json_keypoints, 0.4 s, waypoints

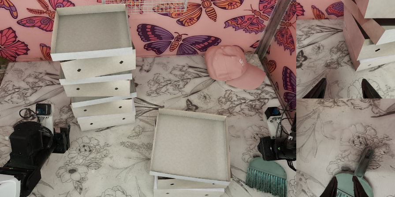R 275 -372 75, 47 6 -88, 11 -99 -1, 28. L 318 270 111, 88 -7 -46, -7 -100 3, 59. Camera -117 1 803, 62 -1 -78, 0 -100 1
{"right": {"points": [218.0, -379.0, 180.1, 272.1, -348.0, 74.8, 277.5, -395.8, 74.4]}, "left": {"points": [212.5, 279.1, 166.9, 315.8, 231.0, 112.3, 321.1, 309.6, 110.0]}}

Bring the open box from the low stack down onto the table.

{"right": {"points": [213.8, -363.4, 211.2, 238.7, -299.2, 111.3, 262.1, -325.4, 106.6]}, "left": {"points": [183.7, 211.2, 185.5, 253.2, 134.8, 118.8, 276.6, 181.9, 110.5]}}
